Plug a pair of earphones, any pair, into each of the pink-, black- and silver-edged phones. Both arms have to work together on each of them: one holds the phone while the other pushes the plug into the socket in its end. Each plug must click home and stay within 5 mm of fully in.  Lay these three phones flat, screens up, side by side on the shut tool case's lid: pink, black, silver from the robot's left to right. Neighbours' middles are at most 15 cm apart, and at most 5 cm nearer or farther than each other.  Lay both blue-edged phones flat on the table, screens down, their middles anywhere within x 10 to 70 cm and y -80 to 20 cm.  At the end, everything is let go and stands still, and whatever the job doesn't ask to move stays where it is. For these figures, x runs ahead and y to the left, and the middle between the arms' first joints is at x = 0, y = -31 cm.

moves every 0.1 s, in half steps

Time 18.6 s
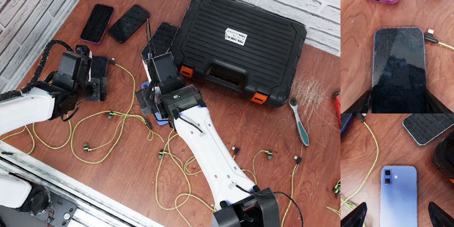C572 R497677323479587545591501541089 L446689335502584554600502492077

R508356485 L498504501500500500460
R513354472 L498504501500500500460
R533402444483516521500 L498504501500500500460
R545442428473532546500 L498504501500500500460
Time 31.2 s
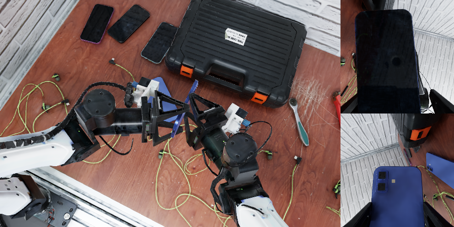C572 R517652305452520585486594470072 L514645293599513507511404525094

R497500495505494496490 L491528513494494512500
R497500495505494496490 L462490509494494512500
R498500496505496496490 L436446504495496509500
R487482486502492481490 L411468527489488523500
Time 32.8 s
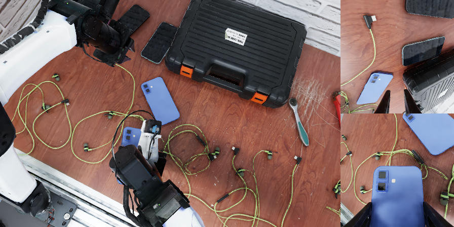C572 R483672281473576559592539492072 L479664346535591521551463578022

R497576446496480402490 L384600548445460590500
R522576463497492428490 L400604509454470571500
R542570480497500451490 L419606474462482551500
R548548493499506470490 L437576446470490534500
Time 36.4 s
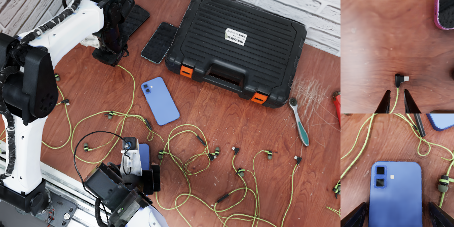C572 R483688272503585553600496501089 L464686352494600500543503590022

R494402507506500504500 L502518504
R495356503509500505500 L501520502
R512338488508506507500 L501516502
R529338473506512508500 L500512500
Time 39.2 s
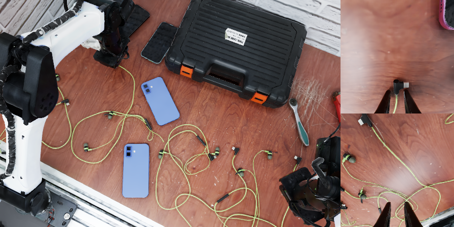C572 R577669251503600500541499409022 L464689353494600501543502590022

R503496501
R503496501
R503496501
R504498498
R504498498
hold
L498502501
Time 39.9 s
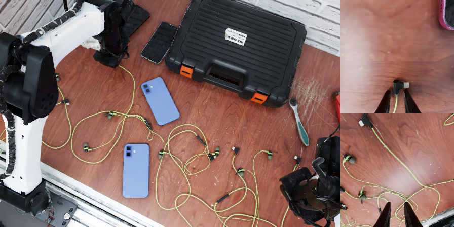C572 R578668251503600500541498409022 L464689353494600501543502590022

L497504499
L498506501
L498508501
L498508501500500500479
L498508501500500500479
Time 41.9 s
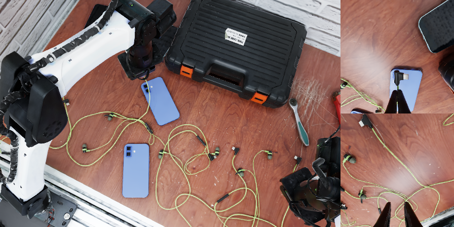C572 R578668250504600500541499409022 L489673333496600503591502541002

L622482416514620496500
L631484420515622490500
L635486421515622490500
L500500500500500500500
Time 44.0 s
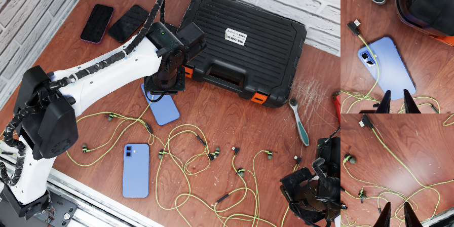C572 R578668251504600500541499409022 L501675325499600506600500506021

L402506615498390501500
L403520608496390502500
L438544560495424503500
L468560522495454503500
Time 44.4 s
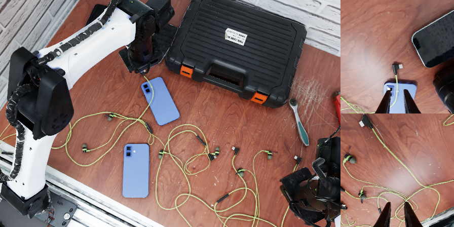C572 R578668251504600500541499409022 L487678342497600505586500551021

L493546499496478502500
L505530496498490501500
L506516499500492500500
L503510501500494500500
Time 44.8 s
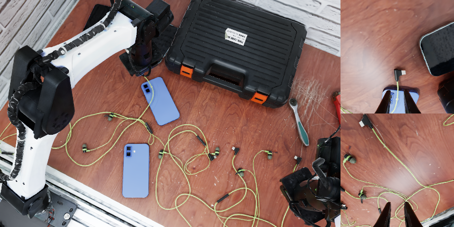C572 R578668251504600500541499409022 L487681341496600504583501555021

L499512498
L496512497
L496510497
L496508497
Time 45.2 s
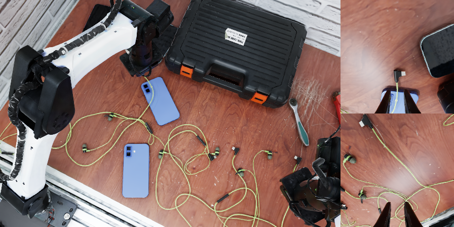C572 R578668251504600500541499409022 L487682342496600504582500557021

L497506499
hold
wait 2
L499504498498496501500
L501508497498492501500
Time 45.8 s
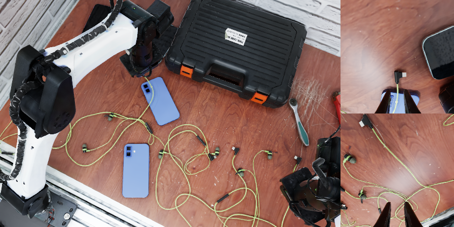C572 R578668251504600500541499409022 L487683341496600504581501558021

L503514496498490501500
L503514496498490501500
L504516498499492498500
L504518498
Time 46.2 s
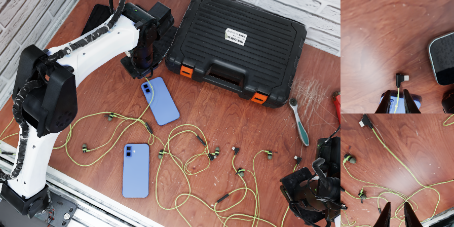C572 R578668251504600500541499409022 L486685341495600502579502562021

L504520498
L504520500
L505520502
L506520504
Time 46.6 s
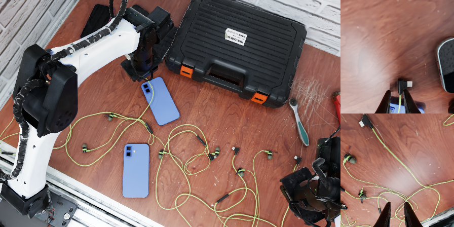C572 R578668251504600500541499409022 L486688340495600502578503562021

L506514504
L505508502
L505502502
L505502502
L505502502
L504502500
L505502502
L504502500
L504502498
hold
L506500499
L509498500
L509496500
L509498500
L512500501
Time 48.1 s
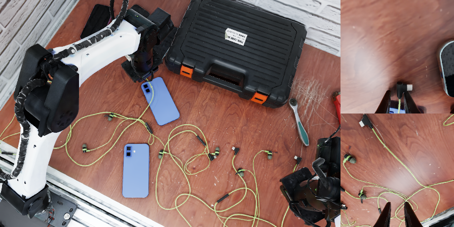C572 R578668251504600500541499409022 L486689341495600502578503563021

L512502503
L512504503
L512506506
L511506504
L511506504
L510506502500502500479
L510506502500502500479
L504506500498502501493
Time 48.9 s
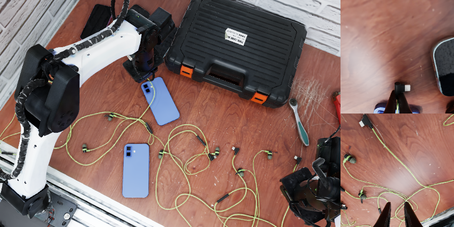C572 R578668251504600500541499409022 L487689342496600504578501563006

L502506499496502502495
L504506498496502502495
L501506497498502501495
L501506497
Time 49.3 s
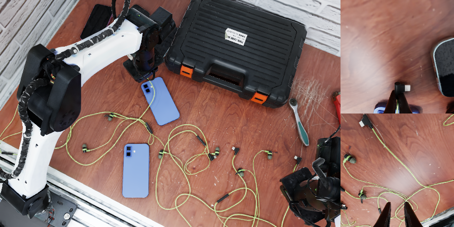C572 R578668251504600500541499409022 L487689342495600503578502563006

L501506497
L501456497
L501406497
L529380473502530499495
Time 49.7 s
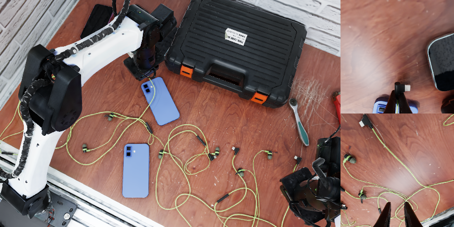C572 R578668251504600500541499409022 L488687342495600502578502562006

L554372446504558498495
L577404406503592501495
L594418389504614500495
L602430394509626496495
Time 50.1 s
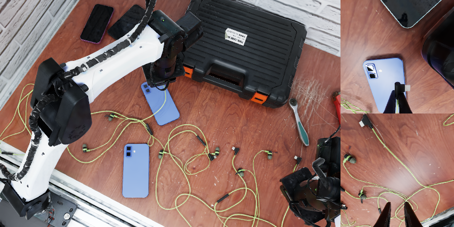C572 R578668251504600500541499409022 L503678328496600504597503523006

L604438402512630492495
L608452409513634490495
L614462413513636485495
L622472416512636483495
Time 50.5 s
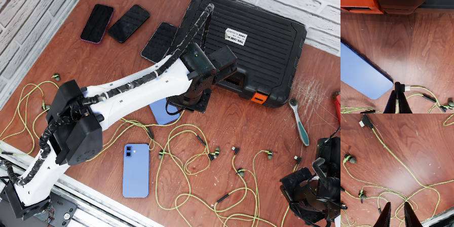C572 R578668251504600500541499409022 L520677310501600506590502457006

L628482415512636483495
L611516430507618492495
L588546443502602499495
L549550472500566504495
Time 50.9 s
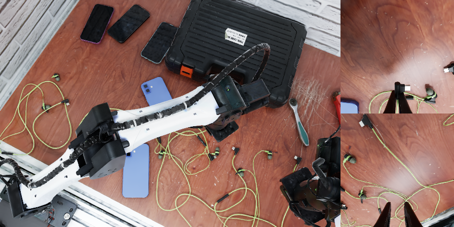C572 R578668251504600500541499409022 L536682298507600506556501417006

L518542491496538506495
L501518506499518503495
L502502510500508496495
L500502509500504496495
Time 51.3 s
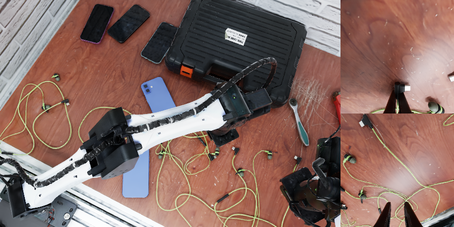C572 R578668251504600500541499409022 L538690296504600504543502410006

L498502510
L500500509
L500500509
L498502510499502498514
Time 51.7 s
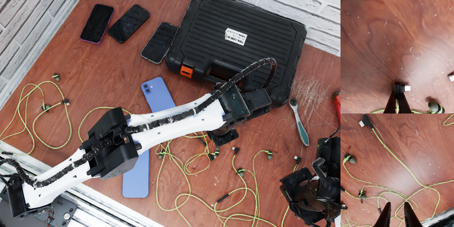C572 R578668251504600500541499409022 L538690296504600504542502409006

L500500509499502498513
L499500507499502498511
hold
hold
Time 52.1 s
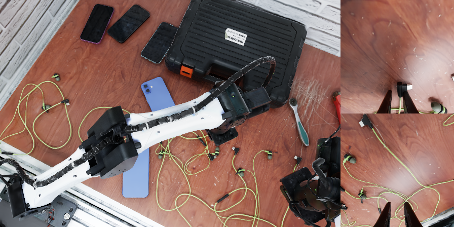C572 R578668251504600500541499409022 L538690296504600504542502409018

hold
hold
hold
L501464502
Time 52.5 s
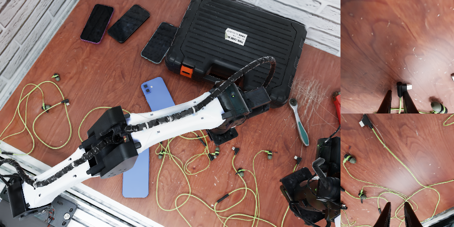C572 R578668251504600500541499409022 L538690296504600504541502409018

L501426502
L495384509501498493500
L482354513506496488500
L431342546510486489500
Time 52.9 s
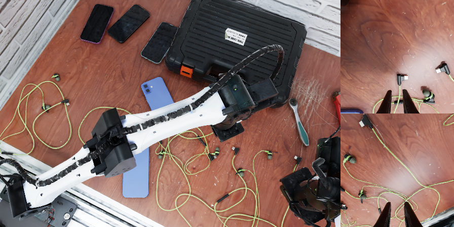C572 R578668251504600500541499409022 L539681298507600505542501409018

L395322583518478482500
L378330615525470473500
L385354636536468463500
L397410637540470463540
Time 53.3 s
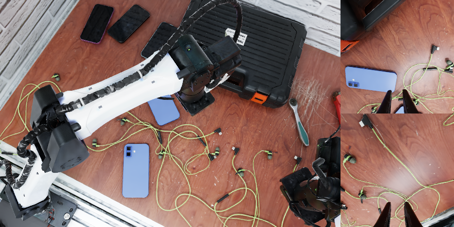C572 R578668251504600500541499409022 L517663312511599511556503417027

L407456630539472466540
L412472632539474466540
L415464638543474464538
R482502522 L415452647548472462528
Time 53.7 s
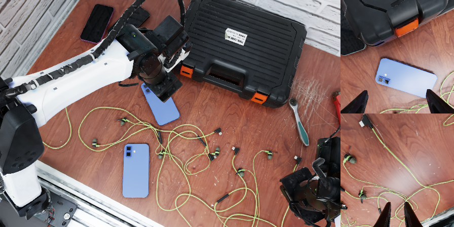C572 R578668251504600500541499409022 L497669329515596523569506428089

R463504544 L414446649550472461510
R433508583 L415452647551474463500
R413512614 L412460646550474465500
R402516629500506500500 L413466643548474466500
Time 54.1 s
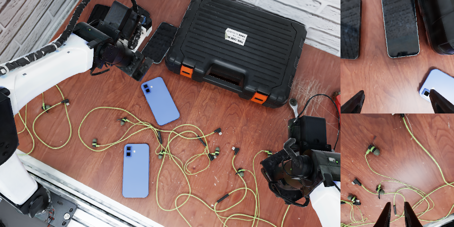C572 R566669264503600501546499411022 L478674348519590539582507443094

R399518628499510498500 L414464645550476465500
R401518622497514499500 L413460648551476467500
R402518620496514497500 L413464648551476467500
R405526612495512498500 L411474644548476471500
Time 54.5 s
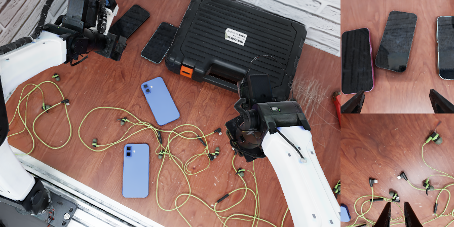C572 R549671287503600503545502411022 L459676368521579557591505459094

R409534603494512496500 L410480638544476472500
R443556558491510495500 L429484616540482477500
R475574518488510494500 L447482598537486480500
R503560488488508494500 L481464571533492485500
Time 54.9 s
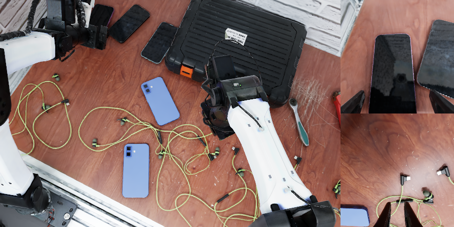C572 R538678297502600502544501410022 L445685381520572566595501470094

R508540494493508494500 L500448551527498487500
R507526501496506495500 L509438538524500491500
R505520502498504496500 L508438531521500492500
R505520502498504496500 L509444529519500493500
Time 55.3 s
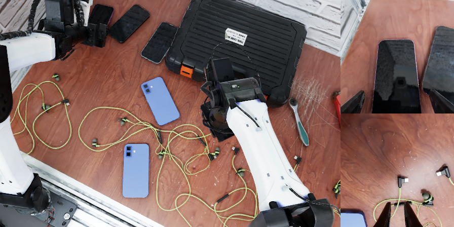C572 R538679297503600501543500410022 L445684383521569569596501470094

R507522501496504497500 L508446525517498494500
R506520499496504495500 L507450523515498495500
R505516497 L505454520512500497500
R504508498 L501460515510500498500
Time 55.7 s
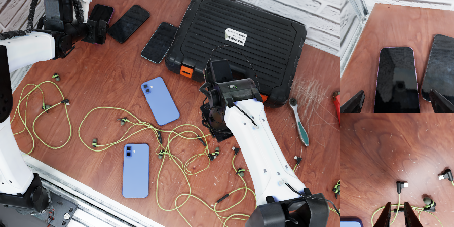C572 R539682297505600499541497409022 L446681386522566572596500471094

L502468508508500498500
R501494502 L501480502
R500494500 L502488499
R498494501
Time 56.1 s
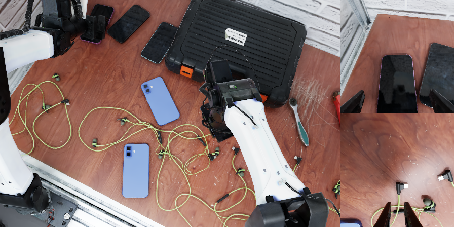C572 R539683297505600499541497409022 L446677387522563575596500471094

R500494500 L498506496
R500494500 L498506496
R500494500 L498508496
R498496501 L500506496
R498496501 L498506496
R499496503 L498506496
L498506496
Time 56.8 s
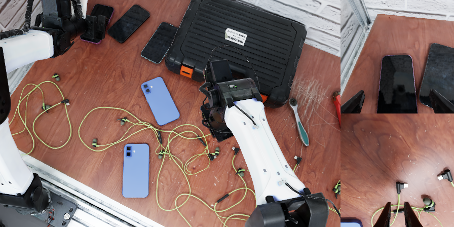C572 R539682297505600499541497409022 L446677387522563575596500471094

L500506496
L500506496
L498506496
L498506496
L498506496
R498506496501496502500 L505512515
R499512494501492502500 L509516533
R499518494501490502500 L512522549
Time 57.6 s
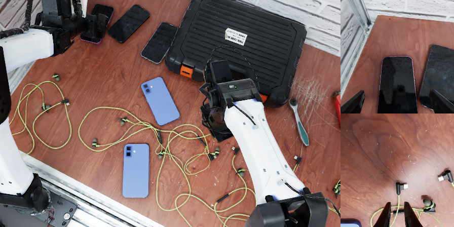C572 R539683297505600499541497409022 L446677388522562575596500471094

R497516495501488502500 L513536560496500500500
R496510502504490503500 L510556540492500502500
R496512502505492502500 L507566519491500500500
R496516500504494503500 L504556505492500502500
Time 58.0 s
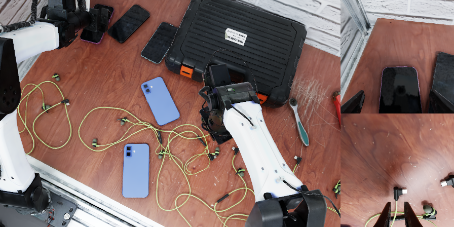C572 R539686296505600498544496411022 L447679395522562575596501471094

R496516502504494503500 L504540505
R498512505505496502500 L504528505
R497516504504496503500 L505526506
R496514500 L505526506
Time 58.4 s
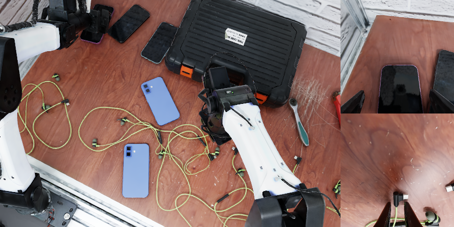C572 R539689296505600499545497411022 L447681395522563574596500471094

R496508500 L505526506
R497506499 L503522507
R497506499 L501510506
R498506496 L499498507
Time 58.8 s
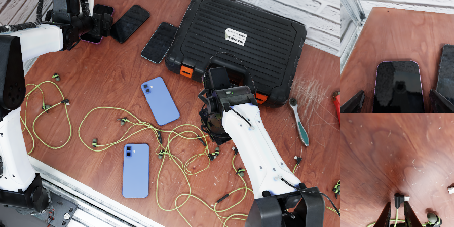C572 R539689296505600499546497411022 L448685395522565573596500470094

R496504497 L499490507
L499492507
L499496503
hold
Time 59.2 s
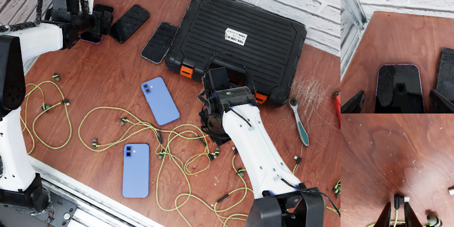C572 R539690296505600500547497412022 L448684396522564574596500471094

hold
hold
L500510500499502498491
L500520500499502498491
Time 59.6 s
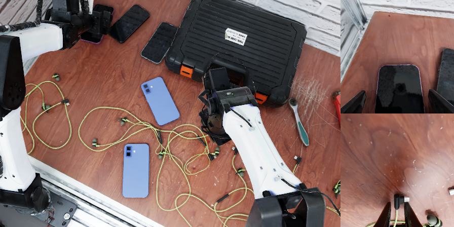C572 R539690296505600500547498412022 L448684396522564574596500471091

L500532500499502498495
L501542497
L503534496
L502522495
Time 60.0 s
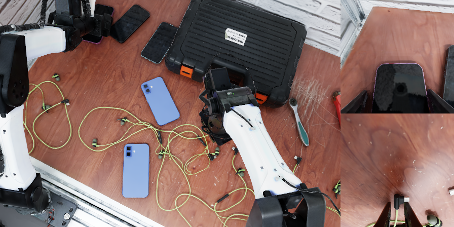C572 R539690296504600500546498411022 L448688397522563574596500471086

L501512493
L500510491
L500512491
L502512490
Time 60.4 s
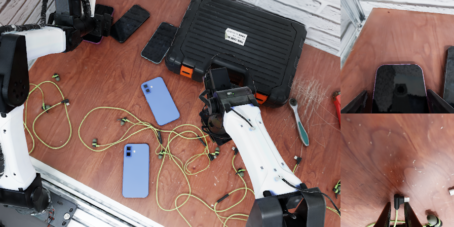C572 R539690296504600500546498411022 L448688397523563575596500471086

L502512490
L501510493
L501510493
L501510493
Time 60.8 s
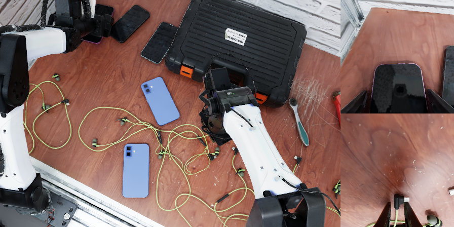C572 R539690296504600500546498411022 L449688397524562575595500470086

L499510494
L499510494
L499510494
L499510494
L499510494
L497508495
L497508495
L497508495
L499508494
L499508494
L499508494
L499508494
L497508495
L497508495
L497508495
R498498501 L500510496496500502460
R496496500 L500512496496500502460
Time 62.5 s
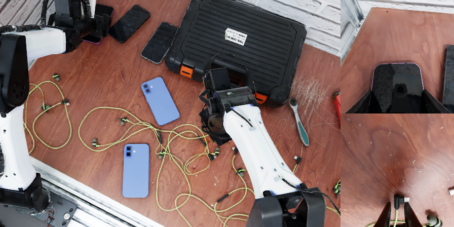C572 R539690296504600500546498411022 L448688396524562575595500470072

R498496501 L500510496496500500460
R498496501 L498510496496500500460
R498500501 L498510496496500500460
R496502502 L500510496
R496504502 L500432496
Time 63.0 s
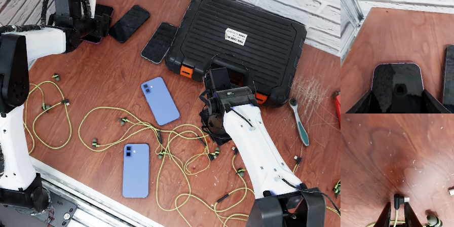C572 R539690296504600500546498411022 L448688396524562574595500470072

R496506502 L500354496
R497506504 L501314497
R497506504 L503282512510500498490
R496506502500500500479 L544264508518504478490
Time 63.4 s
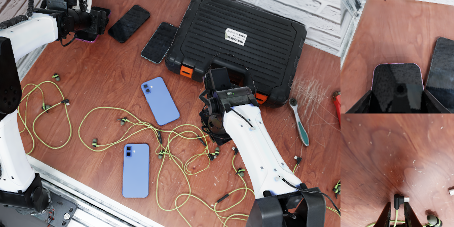C572 R539690296504600500546498411014 L448680390522575562595497470072

R496506502500500500479 L579264494517508461490
R498506501500500500493 L615286468509512445490
R498506501500500500495 L641304453504516434490
R498444501500500500495 L652316443501516427490
